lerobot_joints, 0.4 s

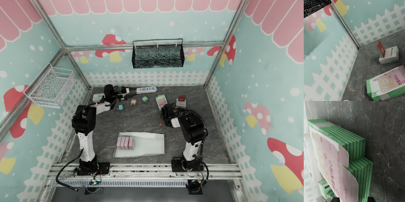R joints 17 102 38 28 4 93, 417 -188 39, 80 16 -58, -57 -13 -81, 26. L joints -15 123 78 46 63 31, 476 32 212, 22 -98 1, -83 -19 -53, 34. Camera -152 -93 922, 60 0 -80, -3 -100 -2
{"right_j1.pos": 17.4, "right_j2.pos": 101.7, "right_j3.pos": 37.9, "right_j4.pos": 28.3, "right_j5.pos": 4.3, "right_j6.pos": 93.1, "right_grip.pos": 28, "left_j1.pos": -14.5, "left_j2.pos": 122.5, "left_j3.pos": 78.1, "left_j4.pos": 45.7, "left_j5.pos": 63.4, "left_j6.pos": 31.1, "left_grip.pos": 37}

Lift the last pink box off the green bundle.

{"right_j1.pos": 17.2, "right_j2.pos": 102.1, "right_j3.pos": 38.4, "right_j4.pos": 28.4, "right_j5.pos": 2.9, "right_j6.pos": 93.8, "right_grip.pos": 27, "left_j1.pos": -14.5, "left_j2.pos": 122.5, "left_j3.pos": 78.1, "left_j4.pos": 45.7, "left_j5.pos": 63.4, "left_j6.pos": 31.1, "left_grip.pos": 37}
